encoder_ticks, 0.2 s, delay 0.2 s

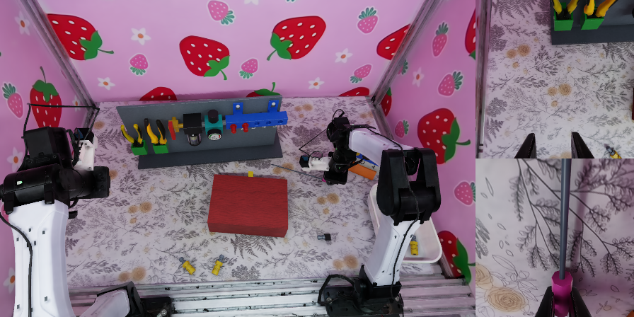R joints 2 116 79 -55 2 -69, 365 -301 17, 0 -3 -100, 94 -35 1, 15. L joints 13 65 76 -70 6 12, 259 347 260, 50 1 -87, 0 -100 -1, 30. Camera -90 42 874, 55 -4 -84, -5 -100 1
2068,3368,2947,1426,2070,1264,15,2201,2787,2915,1248,2118,2181,30

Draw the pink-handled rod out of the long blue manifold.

2069,3368,2947,1426,2071,1265,10,2202,2775,2918,1231,2125,2187,30
